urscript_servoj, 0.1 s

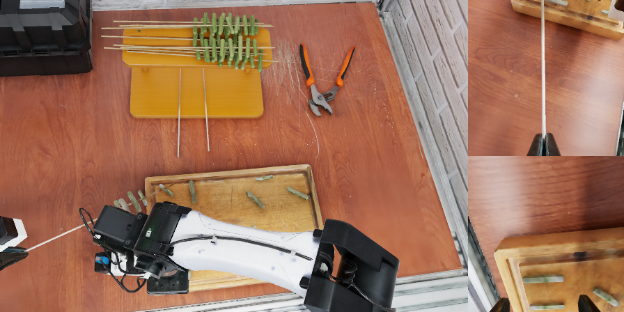R joints 68 110 79 -60 1 -23, 135 20 57, 0 -1 -100, 100 1 0, 52. L joints 35 61 34 -71 44 102, 157 268 104, 30 -64 -71, -90 -43 1, 1. Camera -4 -5 872, 40 -11 -91, -5 -99 10
servoj([1.1927, 1.9228, 1.3860, -1.0390, 0.0166, -0.4014]) # right
rq_move(107) # right
servoj([0.6086, 1.0630, 0.5868, -1.2453, 0.7729, 1.7870]) # left
rq_move(252) # left

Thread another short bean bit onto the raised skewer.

servoj([1.1941, 1.9528, 1.3571, -0.9813, 0.0166, -0.4174]) # right
rq_move(104) # right
servoj([0.6086, 1.0634, 0.5868, -1.2453, 0.7740, 1.7870]) # left
rq_move(255) # left
